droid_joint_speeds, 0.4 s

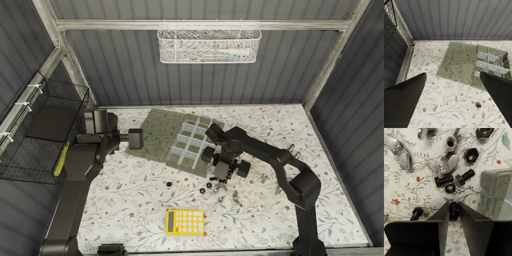R joints 35 119 92 -59 3 -119, 343 -75 55, 8 0 -100, 44 90 4, 11. L joints -1 69 74 -45 0 0, 349 297 292, 76 -2 -65, -2 -100 1, 86. Camera -116 66 887, 63 -1 -77, -2 -100 0

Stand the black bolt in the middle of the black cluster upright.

[-0.19, -0.23, -0.38, 0.41, -0.11, 0.47, 1.00, 0.00, 0.00, 0.00, 0.00, 0.00, 0.00, 0.00]
